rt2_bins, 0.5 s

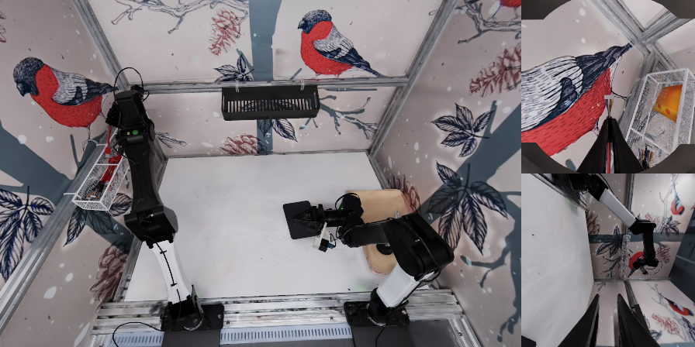R 268 -54 179, -2 100 -1, 2 1 100, 25. L 540 562 443, 58 80 -16, 39 -45 -80, 7. Camera -101 73 891, 64 0 -77, -2 -100 -1

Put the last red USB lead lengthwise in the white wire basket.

0 128 128 128 128 128 128 182 105 128 96 86 153 111 255
